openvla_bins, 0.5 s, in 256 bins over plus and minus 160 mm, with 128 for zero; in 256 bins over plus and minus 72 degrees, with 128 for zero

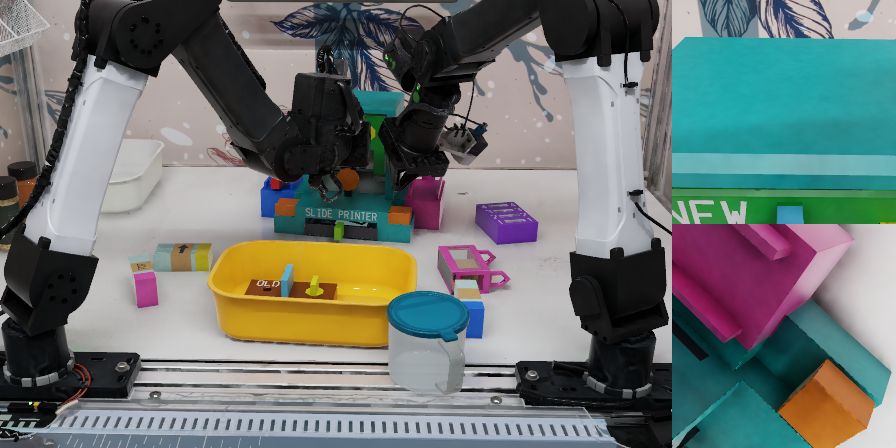R 94 -60 1154, -21 65 73, 32 75 -58, 0. L 12 -134 1173, 19 -24 95, 98 7 -18, 8. Camera 467, 0 -93 -37

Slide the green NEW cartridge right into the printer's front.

124 115 105 128 128 128 0 126 131 120 128 128 127 63
